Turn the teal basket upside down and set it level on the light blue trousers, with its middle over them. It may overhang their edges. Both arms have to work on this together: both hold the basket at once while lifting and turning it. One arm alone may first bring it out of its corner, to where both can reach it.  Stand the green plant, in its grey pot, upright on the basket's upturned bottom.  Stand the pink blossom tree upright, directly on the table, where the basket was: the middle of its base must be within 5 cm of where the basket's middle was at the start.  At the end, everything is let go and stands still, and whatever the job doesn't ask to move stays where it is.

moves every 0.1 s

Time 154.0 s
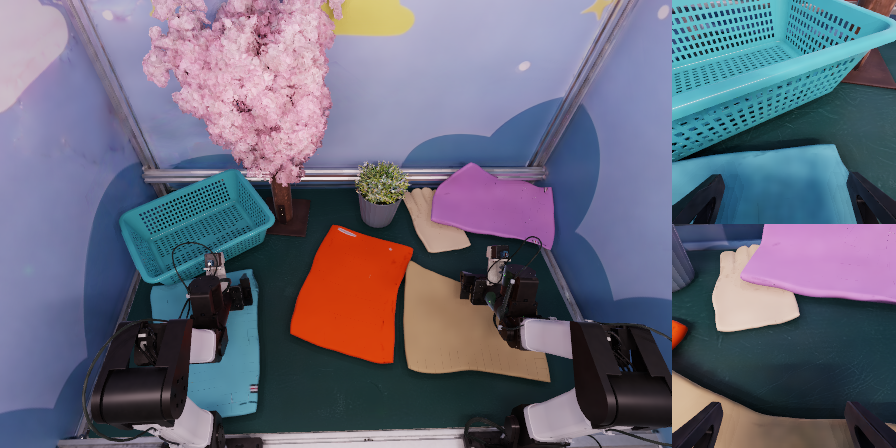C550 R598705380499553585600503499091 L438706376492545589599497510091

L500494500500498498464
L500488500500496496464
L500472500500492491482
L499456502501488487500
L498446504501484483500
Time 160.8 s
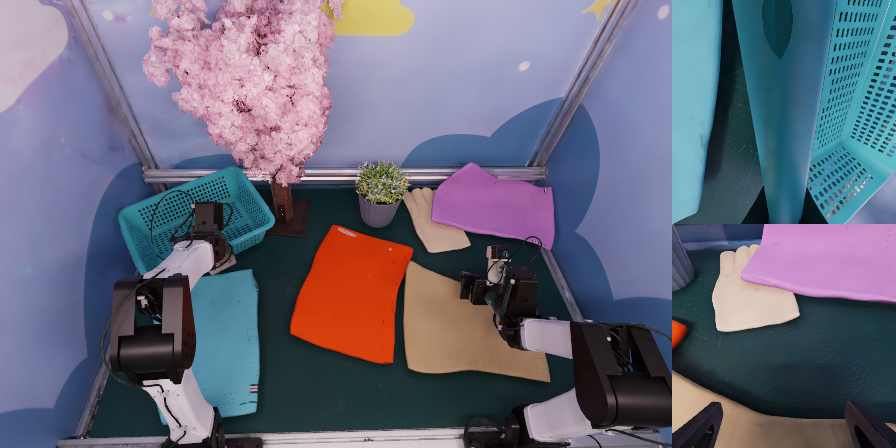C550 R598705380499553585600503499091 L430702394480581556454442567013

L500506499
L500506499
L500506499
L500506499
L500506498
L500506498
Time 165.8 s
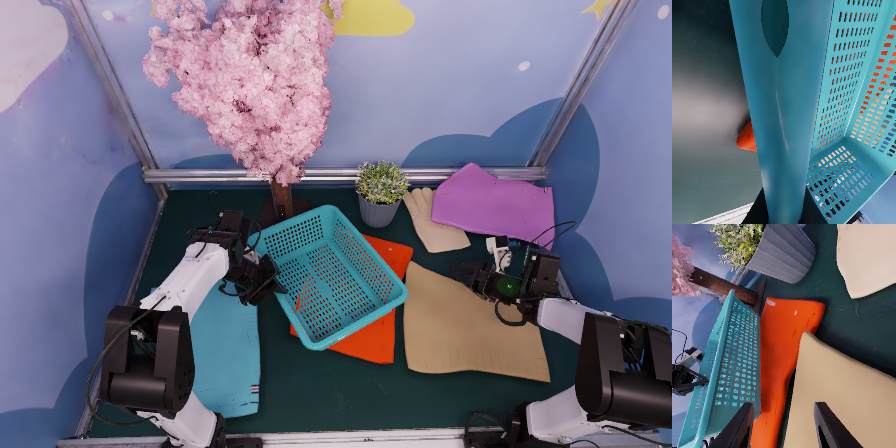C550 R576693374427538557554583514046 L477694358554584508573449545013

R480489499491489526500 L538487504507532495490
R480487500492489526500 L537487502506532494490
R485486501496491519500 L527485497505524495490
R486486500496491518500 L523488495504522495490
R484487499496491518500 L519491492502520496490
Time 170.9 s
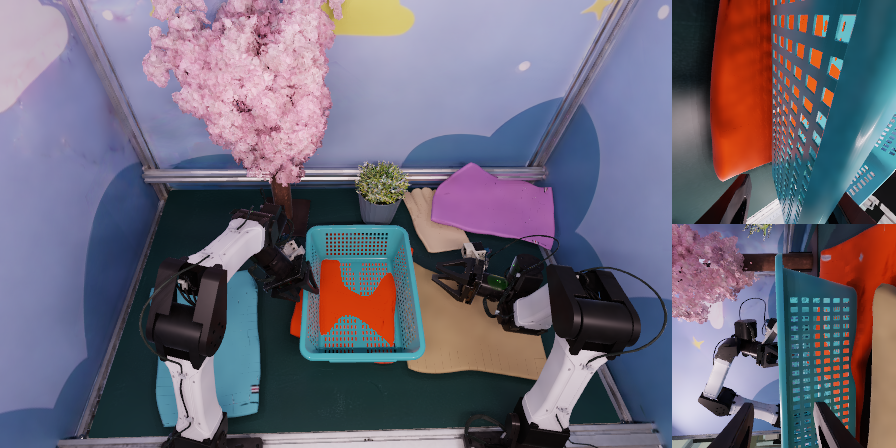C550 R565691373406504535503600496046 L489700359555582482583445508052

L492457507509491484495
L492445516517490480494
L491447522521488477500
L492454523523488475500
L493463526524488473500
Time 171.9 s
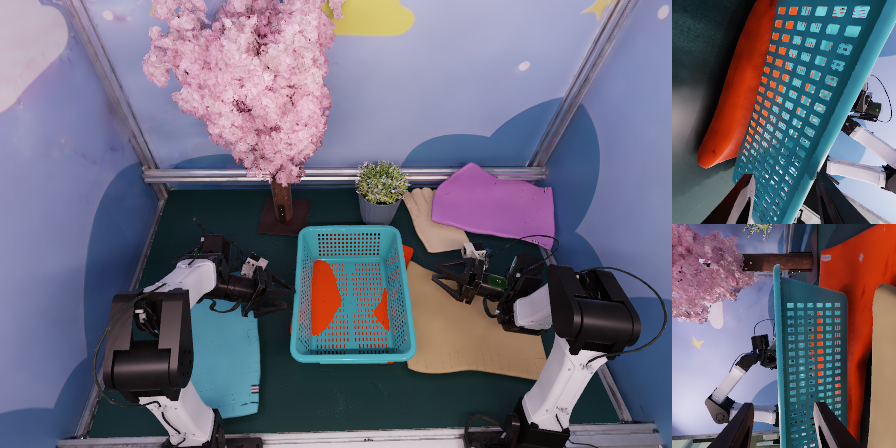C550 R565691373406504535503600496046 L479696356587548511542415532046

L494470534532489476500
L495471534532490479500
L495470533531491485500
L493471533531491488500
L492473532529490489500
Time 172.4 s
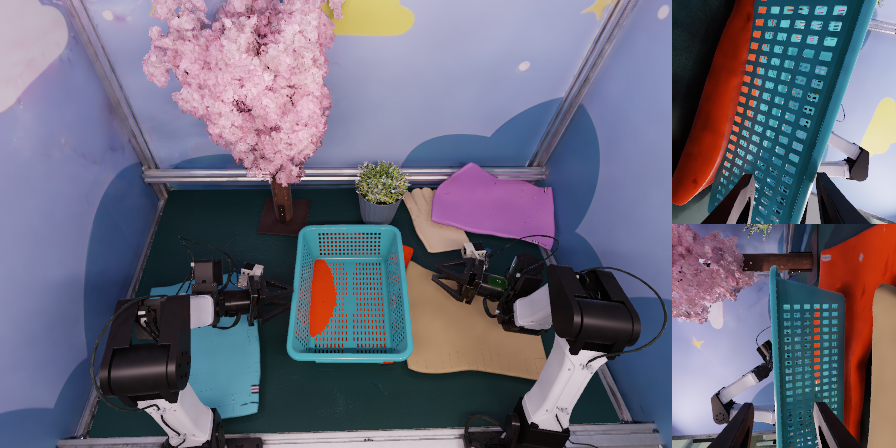C550 R565691373406504535503600496046 L480697358594522526515405527046

L492476531528490489500
L492476528527490490500
L492476525525489491500
L492475522523490494500
L493473519521492497500
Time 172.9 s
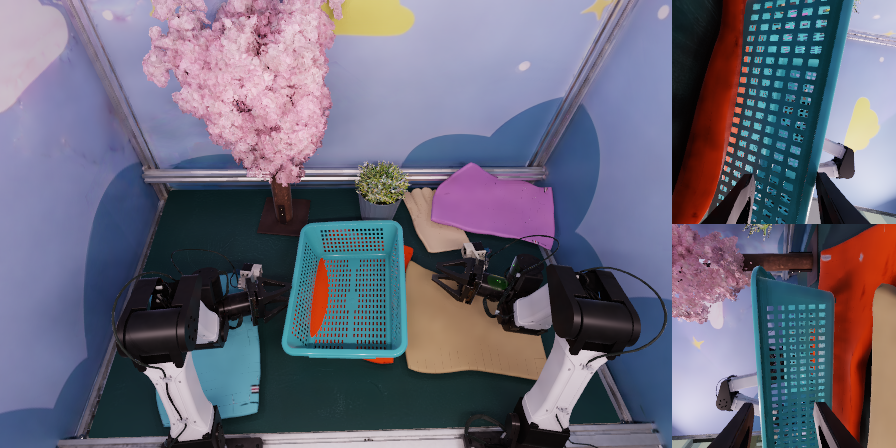C550 R565691373406504535503600496046 L480699362594509532503402520046

L493471517520493499500
L494471516519494501500
L494472514519495502500
L495474511519497502500
L496475509518498502500
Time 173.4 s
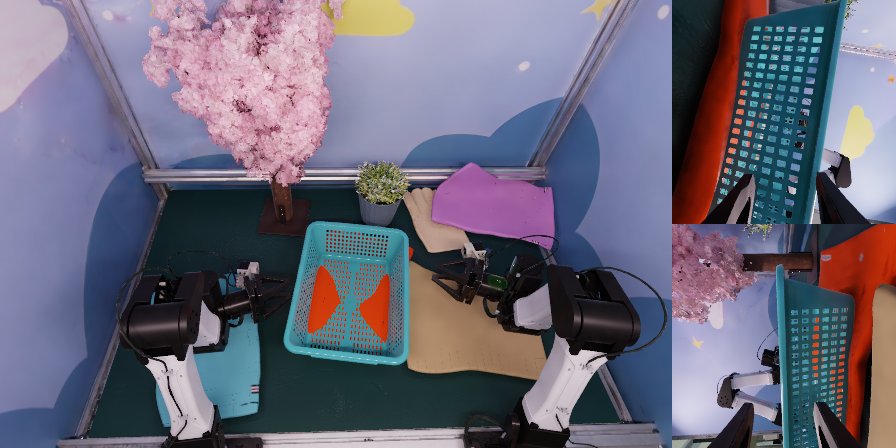C550 R565691373406504535503600496046 L478698364592508538501402518046

L497476506517500502500
L498478505515500502500
L499482504513501502500
L500488502510501501500
L500495500506501501500
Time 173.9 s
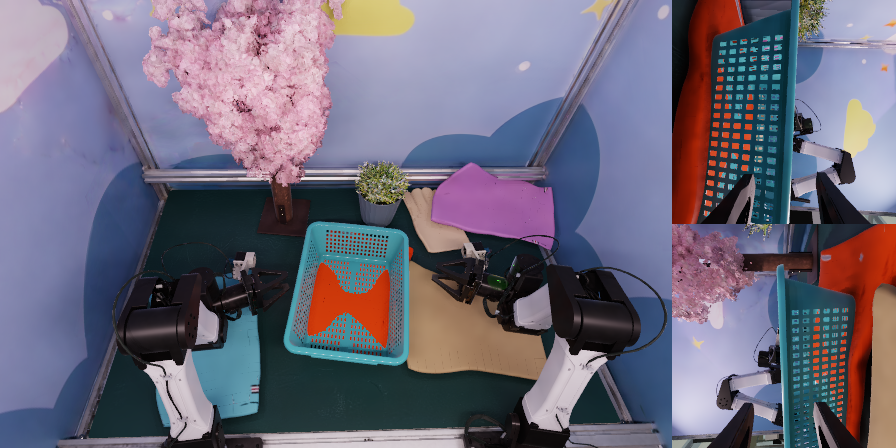C550 R565691373406504535503600496046 L478692366592504540502400505046

hold
L501502498
L501502498
L501502499
L500502499
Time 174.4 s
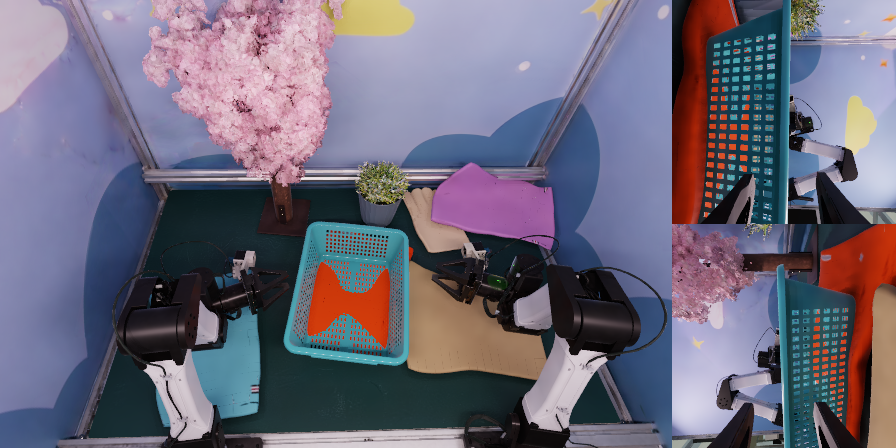C550 R565691373406504535503600496046 L478692366592503540503400502046

L500502499
L500502499
L500502500
L500502500
L500502500
R495501498500498500493 L502503499498502499493
R489502496500496501493 L503503499499504499493
R477504493501490502500 L507503498499510498500
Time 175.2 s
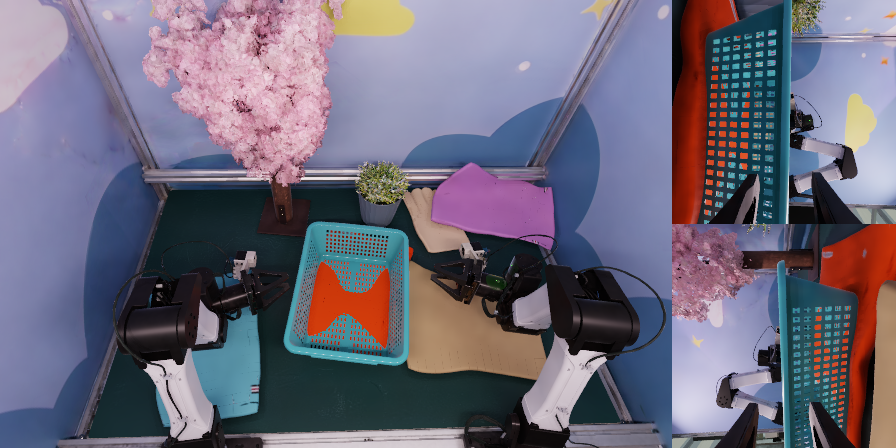C550 R563691372406504533503600497039 L478692366593503537503400503040

R471506490501487503500 L509503499499513497500
R475509491500488502500 L509503498500512497500
R479507490499488502500 L510501495500512498500
R482504490500488502500 L512499493500512498500
R482506491499488502500 L513498494500512499500
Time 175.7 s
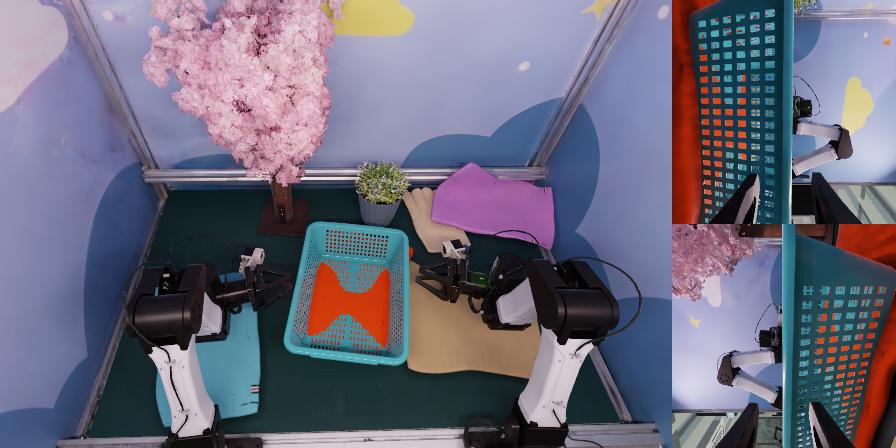C550 R554691370402501519501600500039 L480692366597501525500400501040

R485508490497490501500 L511500495499510499500
R488506491497490501500 L510501495498508499500
R491505492498491500500 L510502495498508499500
R491506493497491500500 L511502495498508500500
R490508491496491500500 L511501496498508500500
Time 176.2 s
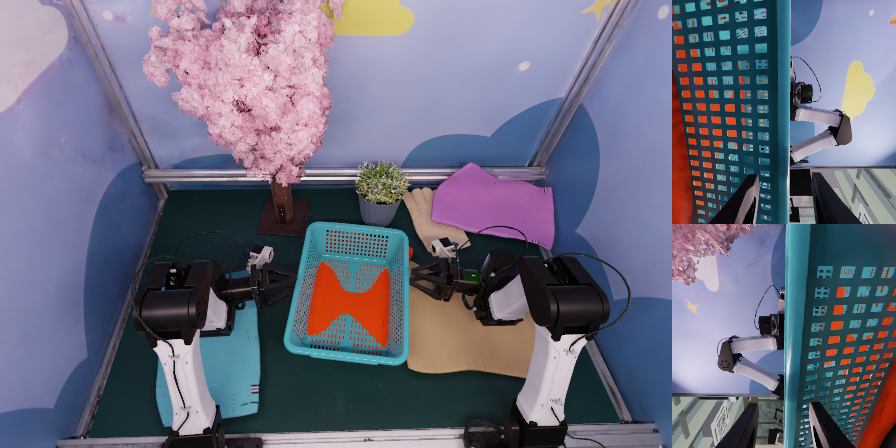C550 R549690368400500510500600501039 L484692364599500515500400501040

R493508492496493500500 L509501497498505500500
R493508493496493500500 L508501497498505500500
R494509494496493500500 L508502497498505500500
R495509494495494500460 L507502498498504500460
R496511494495496500460 L506503499497503500460
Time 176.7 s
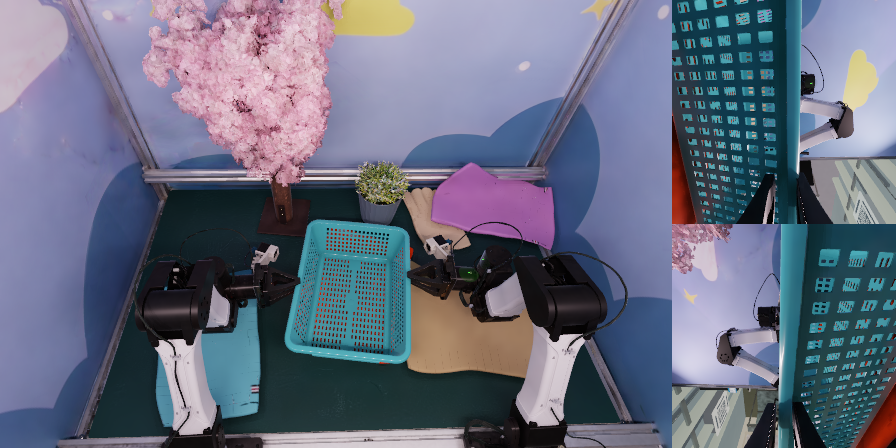C550 R547689368400500504500600502011 L485691363600500509500400500012

R498512494494496500485 L505503500497502500484
R496511494496496500493 L506503500497501500494
R496511494496496500493 L506503500497501500494
R496510494497496500493 L506502500498501500494
R497509493498496500493 L505501500
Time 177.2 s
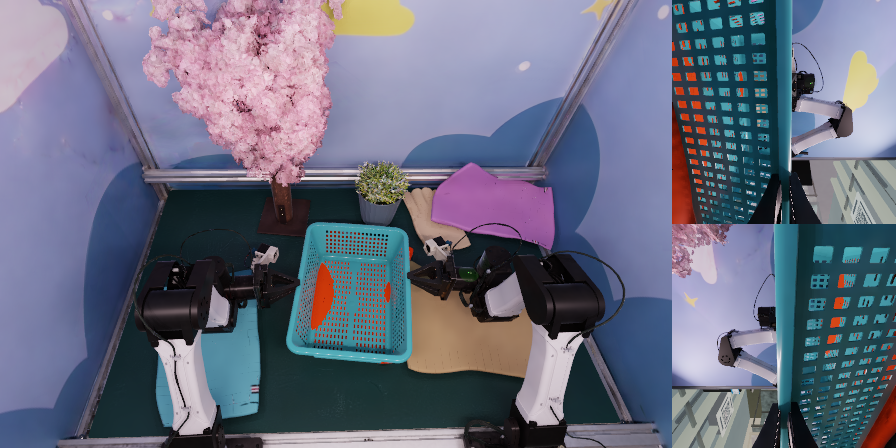C550 R547690368400500504500600500008 L485692363600500509500400501007

R497508493498497500493 L505501500
R497506493498497500493 L505500500
R497506493498497500493 L505499499
R496506493498497500493 L505499499
R496506493498497500493 L504500499
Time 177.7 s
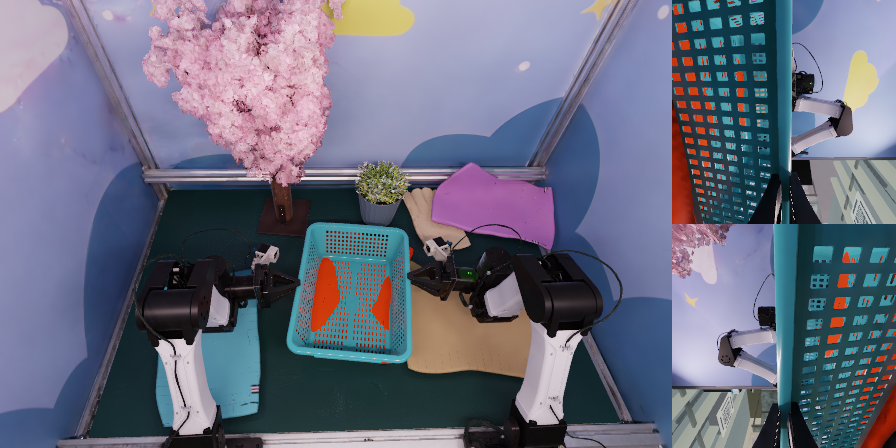C550 R548691368400500504500600500008 L485692364600500509500400501007

R496505493498497500493 L504500499
R496505493498497500493 L504499499
R496505493498497500493 L504500499
R496505493498497499493 L504500499
R496505493498497499493 L504500499
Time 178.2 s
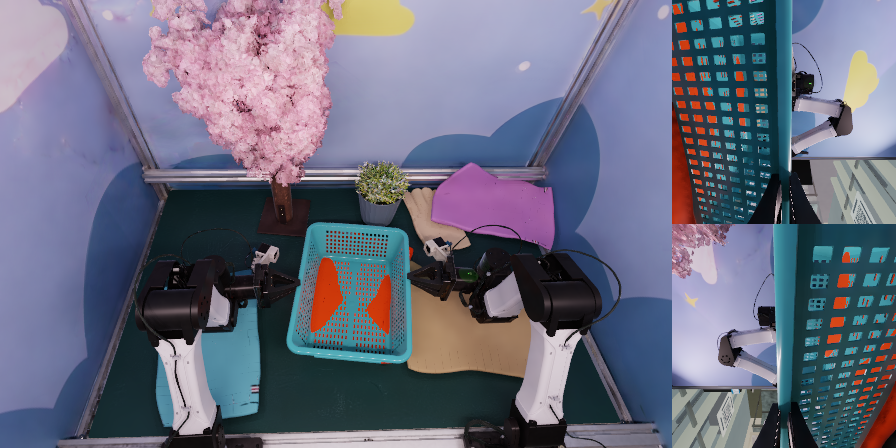C550 R548691368400500504500600500008 L485692364600500509500400501007

R496505493498497499493 L504499499
R496504493498497500493 L504499499
R496503493498497500493 L504499499
R496499493498497500493 L504495499
R496495493498497500493 L504491499
R498485491498497500493 L506481497
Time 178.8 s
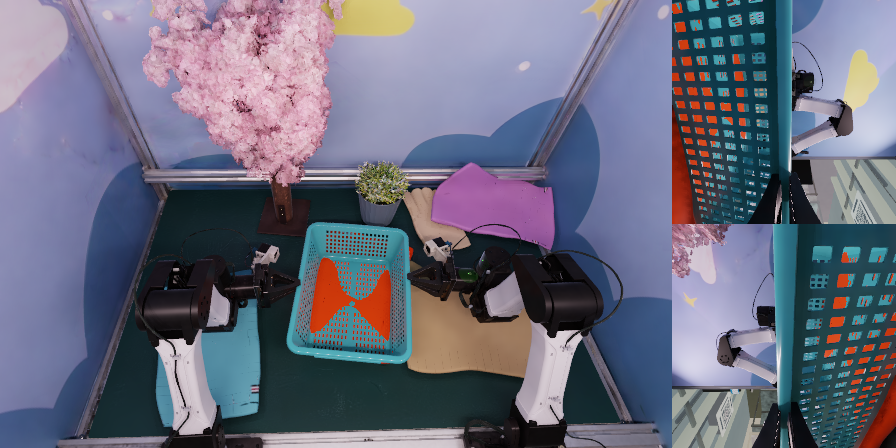C550 R548691368400500504500600499008 L485692364600500508500400501007

R499475490498497500493 L507471495
R501463481503497500493 L509460487503502500494
R502458472507497500493 L510455478508503500494
R501458459513497499493 L509455464513502500494
R498459450517496499493 L507456454517502501494
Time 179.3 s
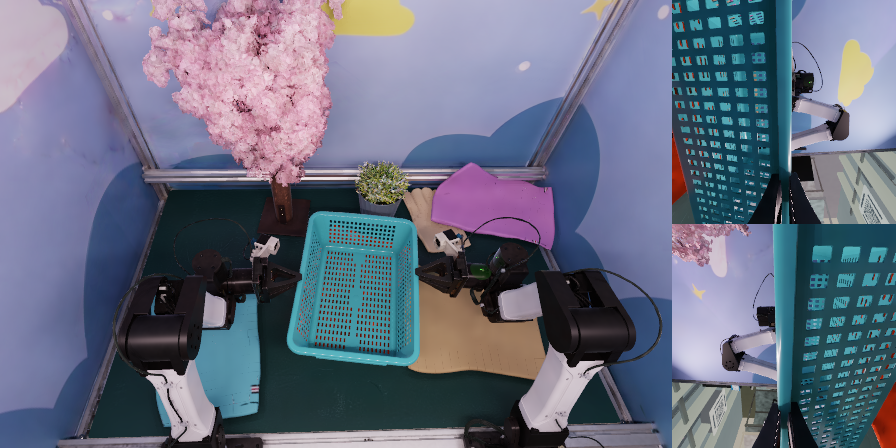C550 R549677361400499505500600508008 L487678358600500507501400493007

R497460446521496498493 L505457449522501501494
R496462445525496498493 L505458449525501501494
R496470451526496498493 L505467454526502502494
R496479456525496498493 L505476460525502502494
R496491471532496497492 L505489474532502502494
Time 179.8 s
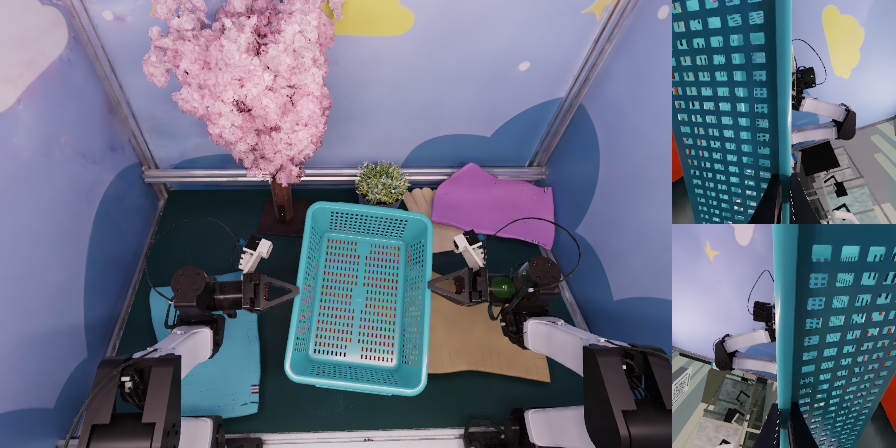C550 R550661344400499505501591541008 L487661341600500508503409460007

R495500481539497497492 L505498485538502503494
R495505489551497496492 L505504492551502503494
R495505490562497496492 L505504493561502504494
R495502490571497496492 L505502492570502504494
R495501490576497496492 L505501492574502504494
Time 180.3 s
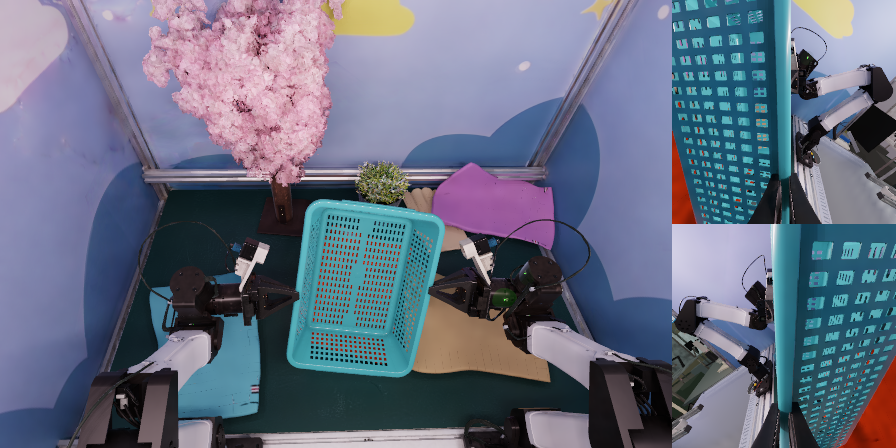C550 R550662343400500504503551586009 L488662340600500507507451413007

R495499490578497496492 L505500492576501504494
R495499490579497496492 L505500493577501504494
R495499491580498496492 L505500493577501504494
R495499492580498496492 L505499494578501504494
R495499493579499497492 L505499495577501503494
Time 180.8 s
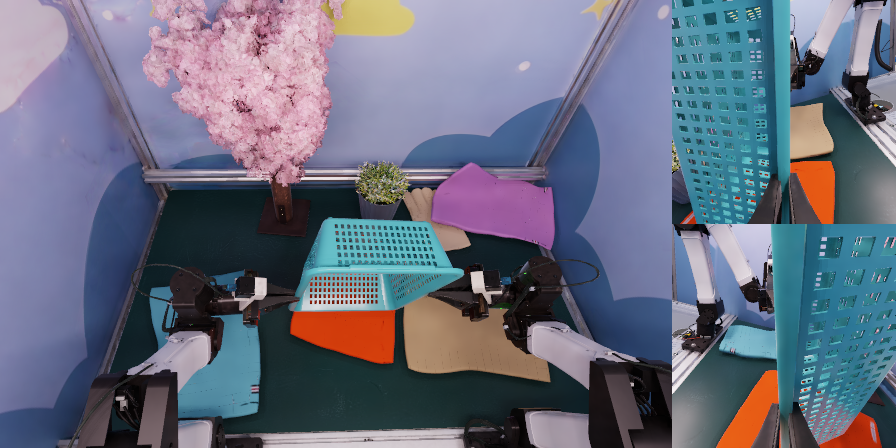C550 R550662342400500502502463593009 L488662339600500506506538408007

R495499493579499497492 L505499495577500503494
R495499494578499497492 L505499496577500503494
R495499494578500497492 L505500496577500503494
R495500495569500498492 L505501497568500503494
R495500496559500498492 L505502497558500502494
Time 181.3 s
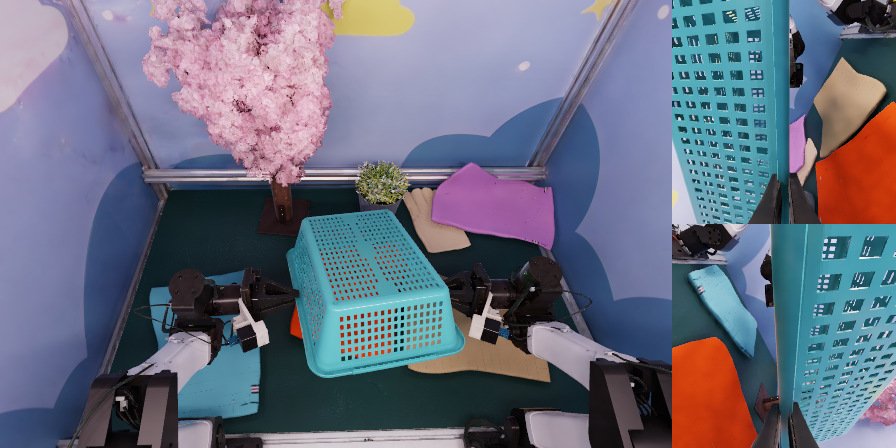C550 R550662341400500501500404528008 L488661338600500506501596472007

R495500496539500499492 L505502497538500502494
R495500496523500499492 L505502497522500501494
R495500496510500499492 L505502497510500500494
R495499496505500500492 L505501498504500500494
R495498496 L505500498
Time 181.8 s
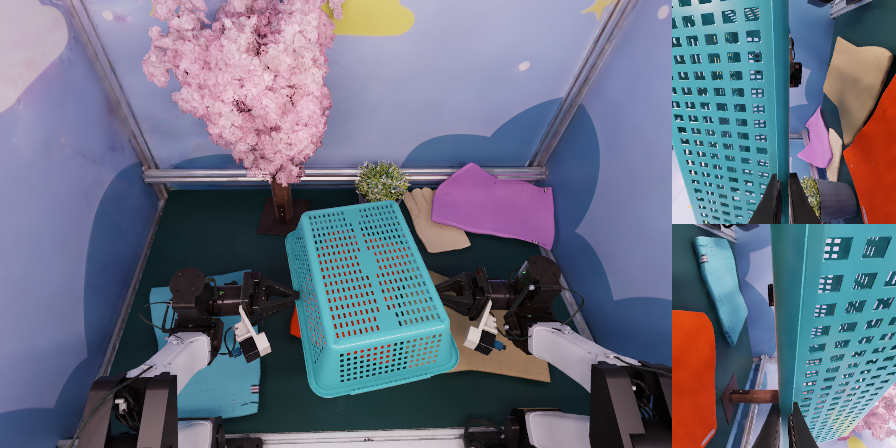C550 R550662341400500502500400502008 L488662338600500506500600498007

R495498497 L505500498
R495497497 L505500498
R495497497 L505500498
R495497497 L505500498
R495498497 L505500498
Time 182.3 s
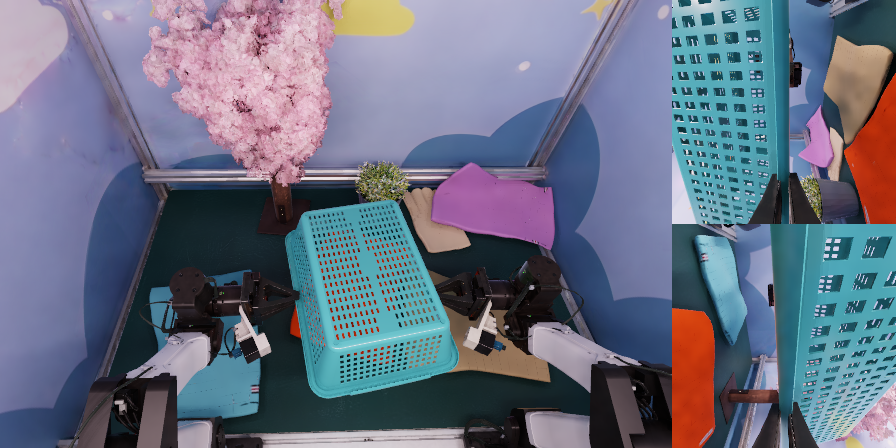C550 R550662341400500501500400500008 L488662338600500506500600499007

R495498497 L505500498
R495498497 L505500498
R495498497 L505500498
R495498497 L505500498498500500534
R495498497 L505500498498500500534
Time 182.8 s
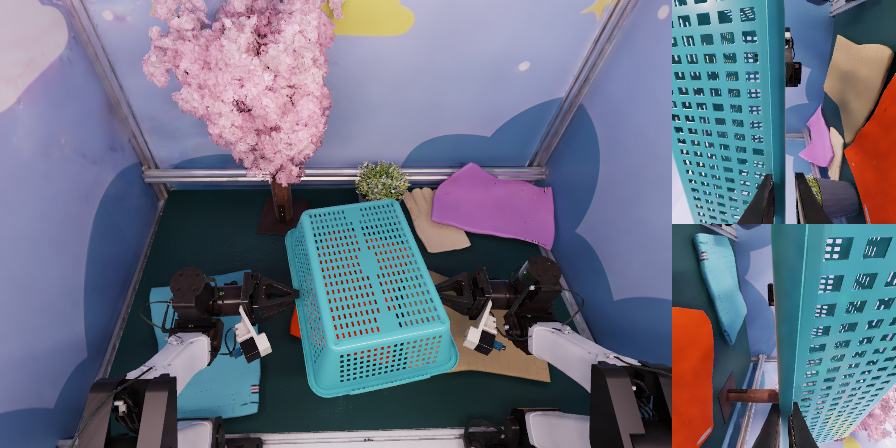C550 R550662341400500502500400499008 L488662338600500507500600499028

R495499497 L505500498499500500524
R495499496 L503499498
R496499496 L502499497
R496499496 L502499497
R496500495 L499500500499500500540
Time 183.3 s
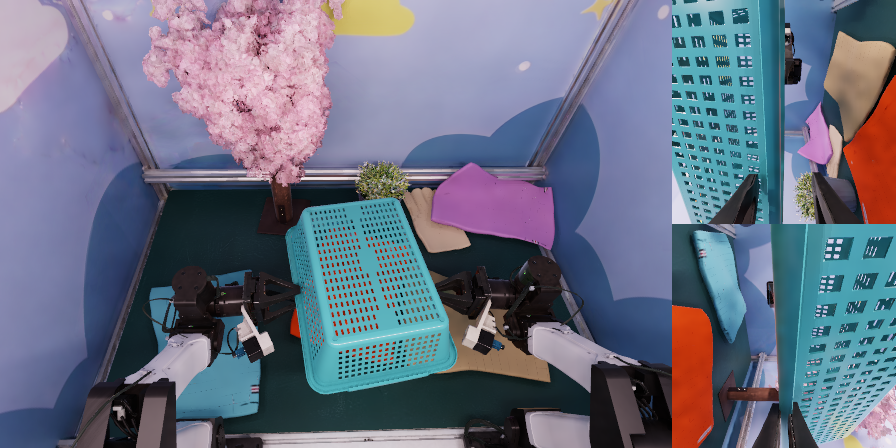C550 R550662342400500503500400500008 L488662339600500509500600498050

R496500495 L495501504497498500540
R497500496 L485503515494491501531
R499500496 L476505526490485502512
R499500497 L470508534486480501506
R502500499 L468513537483477500500
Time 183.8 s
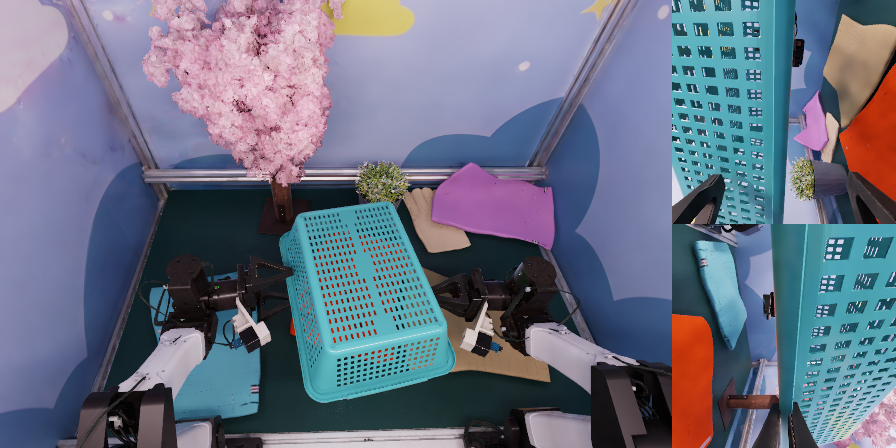C550 R548662340400500499500400501008 L484661345598502519500600492090

R503498502 L473521535480478496500
R503498502 L477522535479479493500
R502499502 L479523533479480490500
R502500502 L480520532480480488500
R502500502 L480516531482479488500
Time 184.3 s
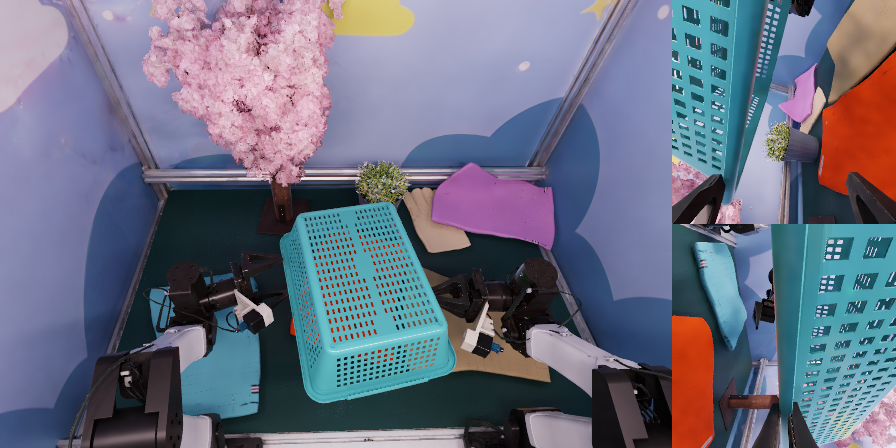C550 R548662340400500500500400502008 L479670356592502538511594468090

R501500502 L479514532482478487500
L479514531482478487500
L479515531481478486500
L479517531481478486500
L480518530481479486500
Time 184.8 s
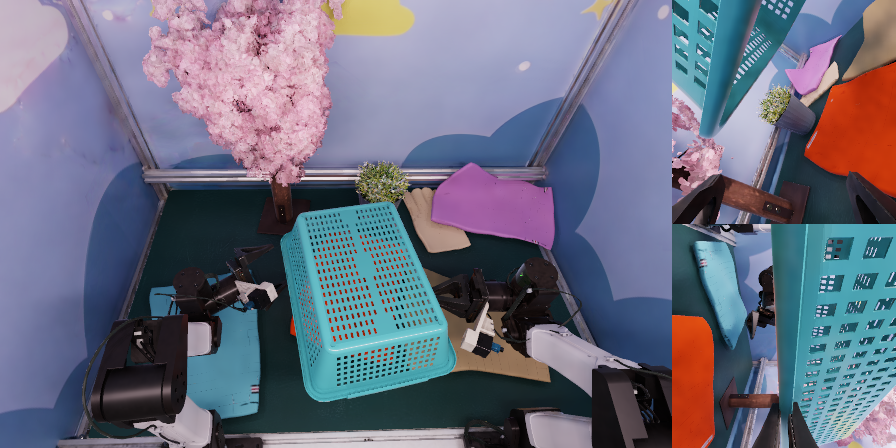C550 R548662340400500500500400502008 L474677367582501558533581452090

L479519530481479486500
L478518530481479486500
L478517530482479486500
L478516532483479486500
L477515533483478486500
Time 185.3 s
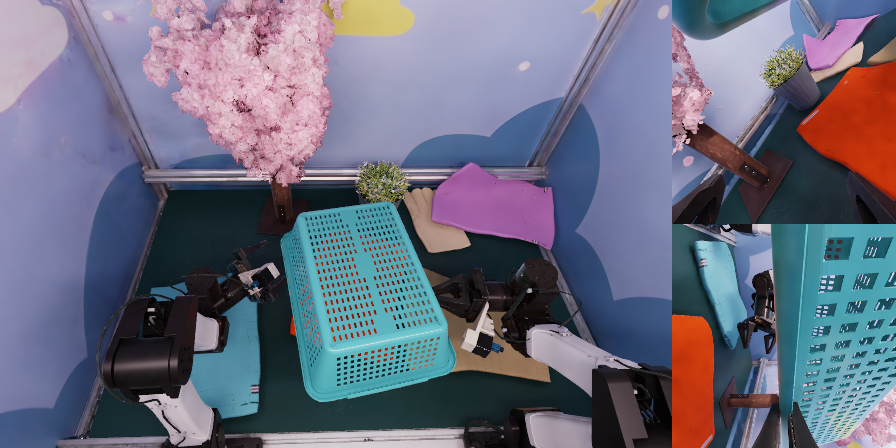C550 R549662340400500500500400502008 L471685377568506573555561443090

L477515532483478486500
L476516532482478486500
L476520533481478486500
L479522538482478485500
L481523543483477484500
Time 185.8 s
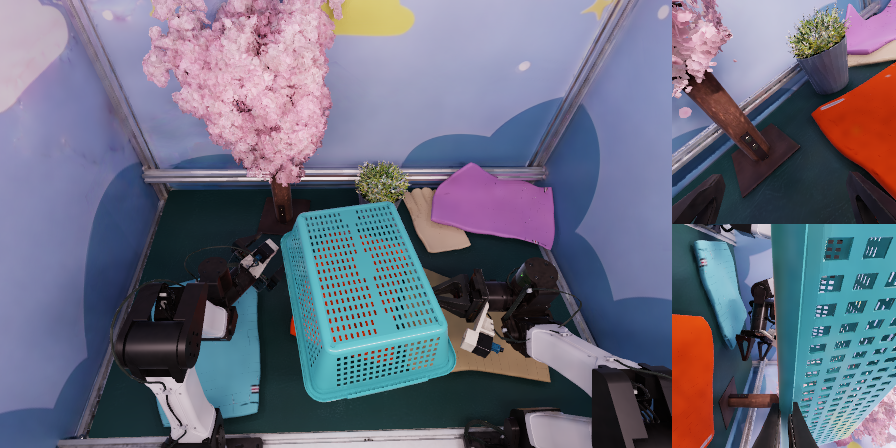C550 R549662340400500500500400501008 L468690390553512584575540447090

L484521546487477483500
L484517547489477483500
L483512539492480486500
L483510539494480486500
L483510539494480486500
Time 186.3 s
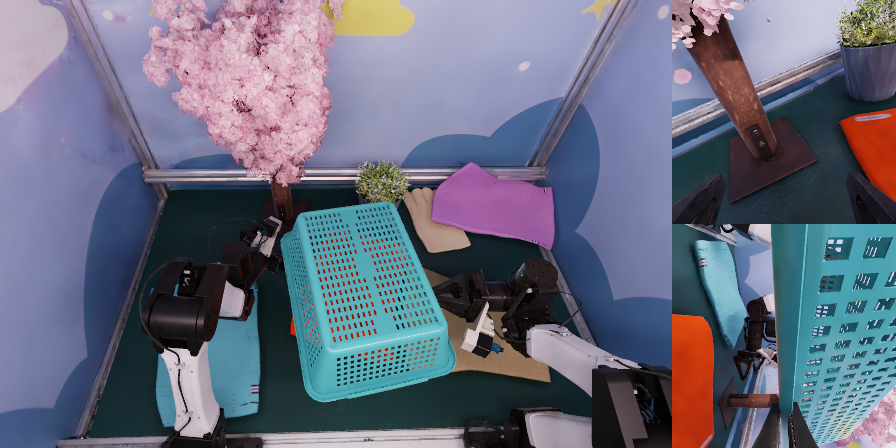C550 R549662340400500500500400501008 L469695406537514592589521461090

L484513536494482487500
L484513532494483488500
L482512527495485490500
L482512524495486491500
L483512520496488492500
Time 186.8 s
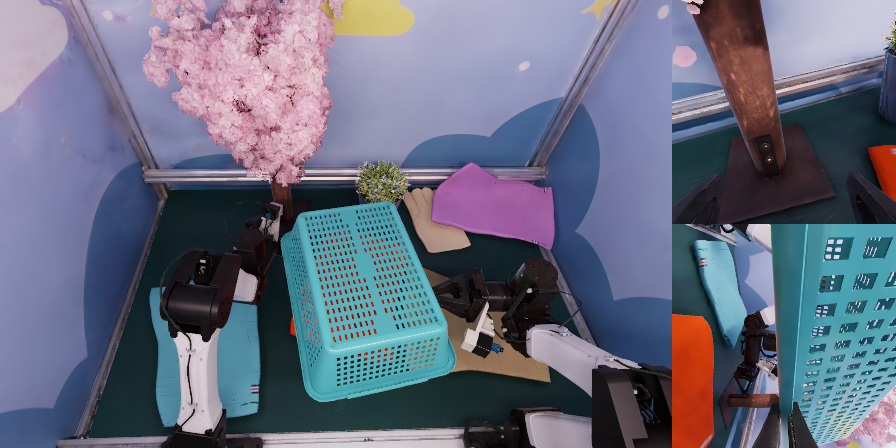C550 R549662340400500500500400501008 L469698418525515596596508473090

L484511516496489493500
L484511513497491495500
L484509511497492496500
L484509511498493496500
L485509511498493496500
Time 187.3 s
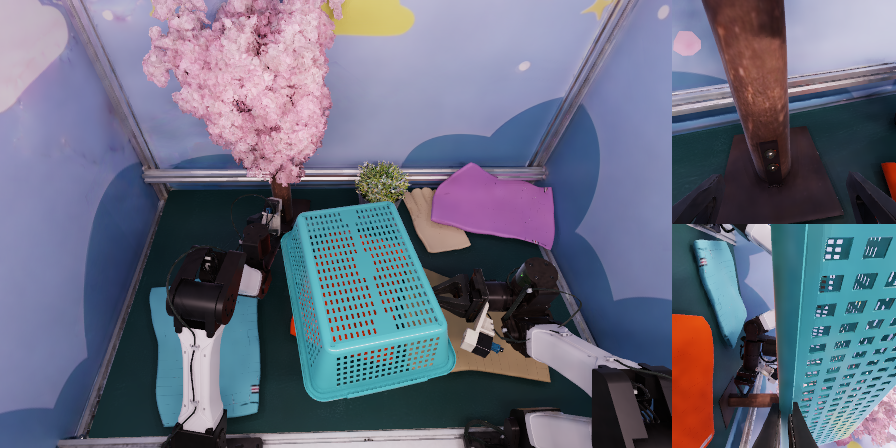C550 R549662340400500500500400501008 L469699422520517597598503480090

L486509511498493496500
L486509509498494497500
L486507506499495498500
L485507504499495498500
L485507503499496499500
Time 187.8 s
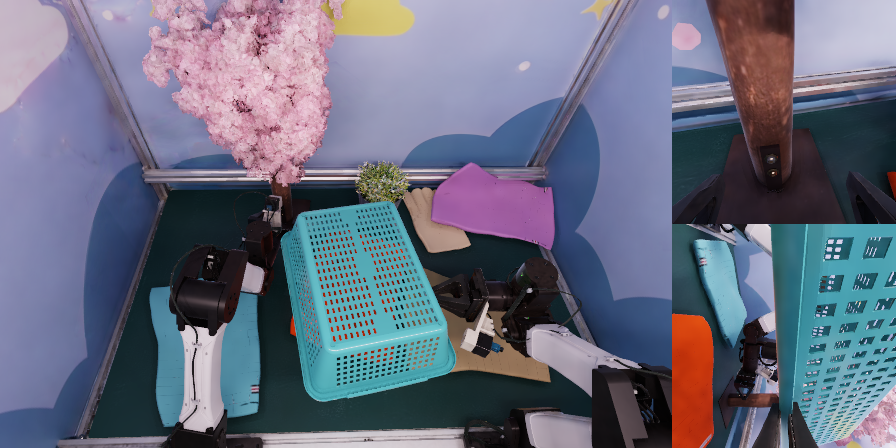C550 R549662340400500500500400501008 L469699424517518597598500482090

L485507503499496499500
L485506503500496499500
L488505502500497499500
L490502502
L492497502
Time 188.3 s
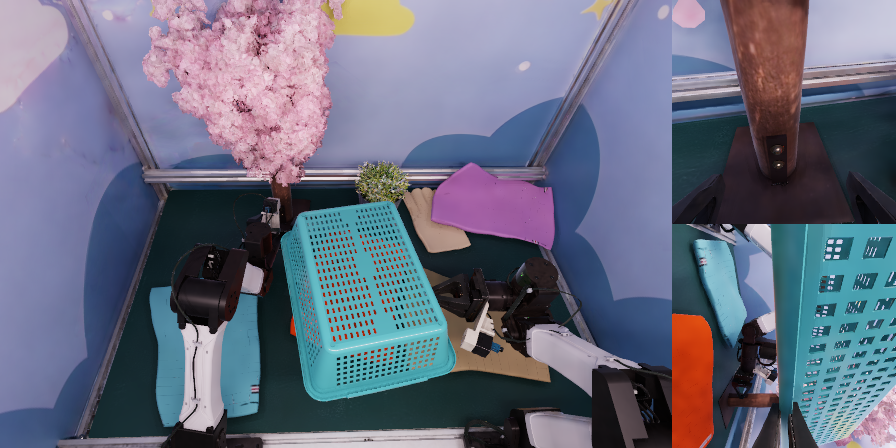C550 R549662340400500500500400501008 L467702424515520597599499484090

L495496501
L499496501
L501497500
hold
hold
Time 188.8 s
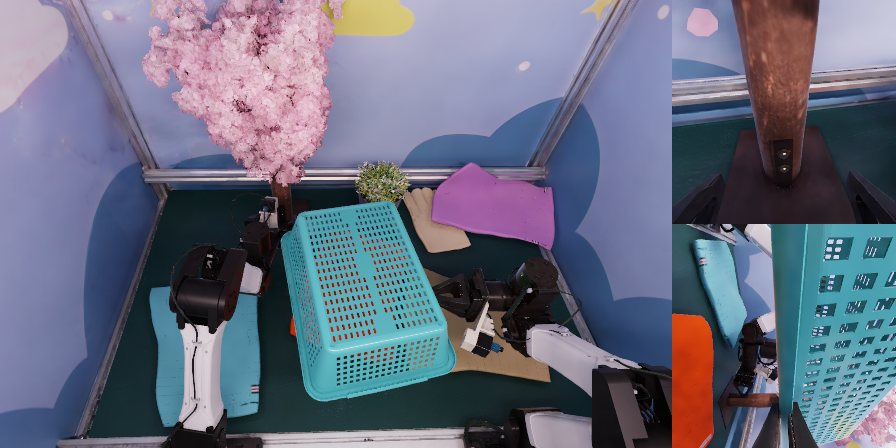C550 R549662340400500500500400501008 L466701425515518597599499485090

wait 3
L501501504
L501501509501500500500
L502502521503500500500
L503503527504500500500
L502503524504500500500
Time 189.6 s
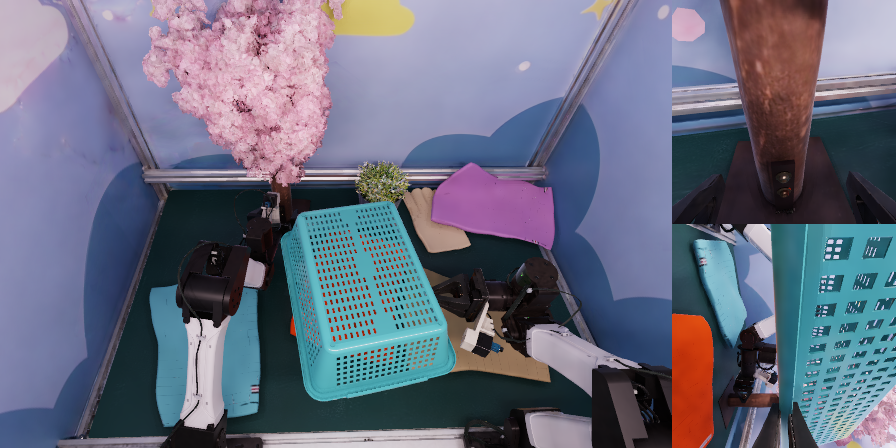C550 R549662340400500500500400501008 L467702431515514598599499485090

L501502520503500500500
L500500517503500500500
L500499517503500500500
L499500514
L499502511502500500500
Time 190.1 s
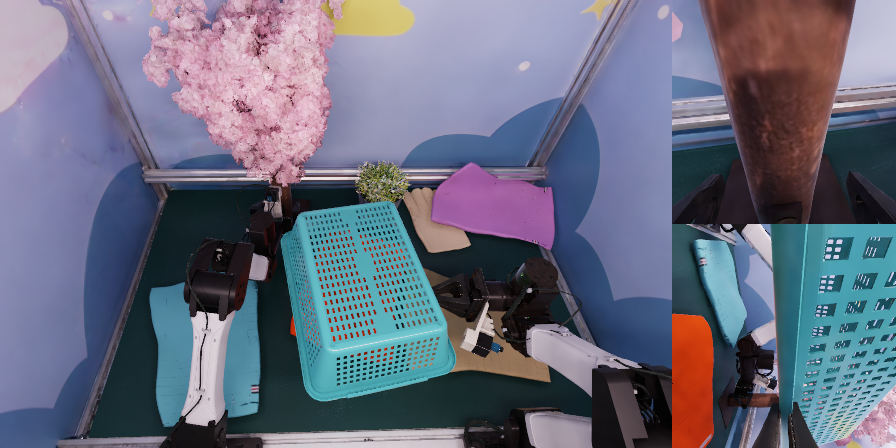C550 R549662340400500500500400501008 L468702438515510598599499485090

L499503508
L500503508
L500502509501500500500
L500501510
L500503508
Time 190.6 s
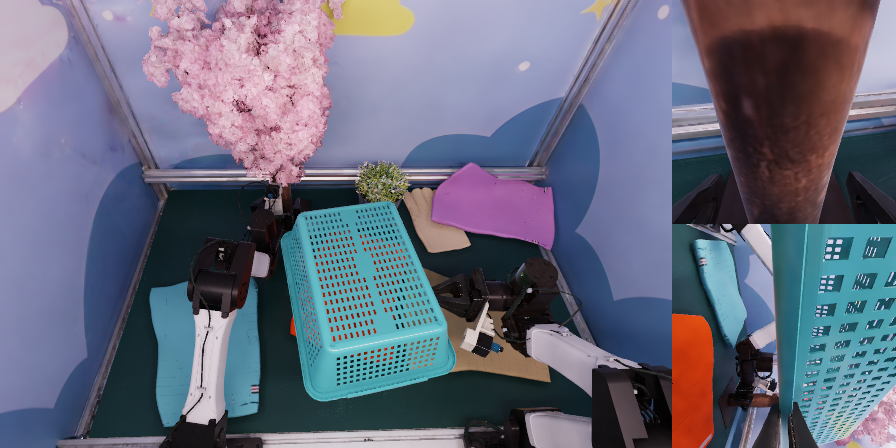C550 R549662340400500500500400501008 L468701442514507599599499486090

L499505504
L499505502
L499504501
L499504501
L499504501
L499505501
L499505501
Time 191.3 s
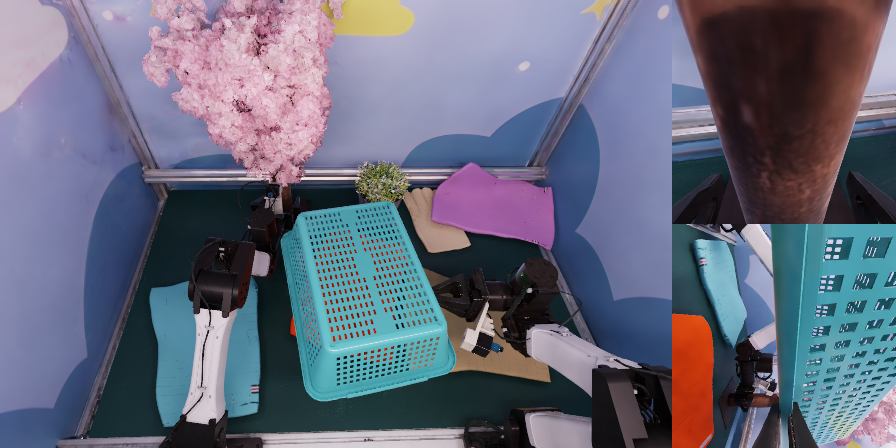C550 R549662340400500500500400501008 L468702442514507599599499486090

L499505500
L500503500
hold
hold
hold
hold
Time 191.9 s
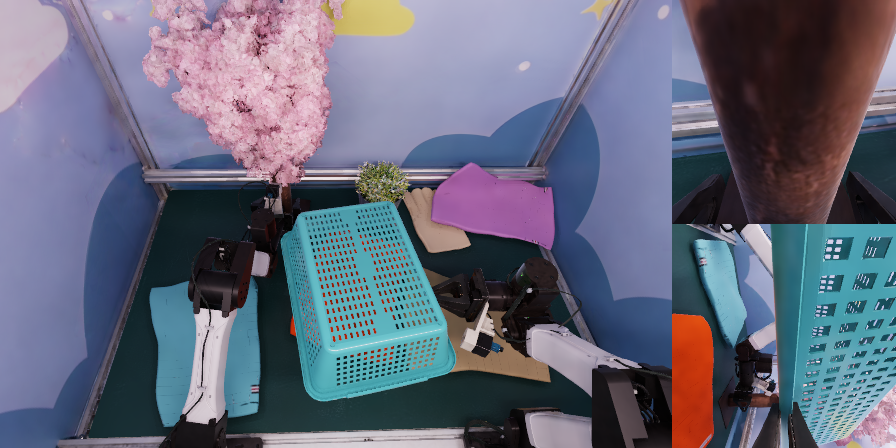C550 R549662340400500500500400501008 L467703442514508599599499486090

L501499500501500500460
L500499500501500500460
L500499500501500500460
L499498500501499500460
L499499500501499500460
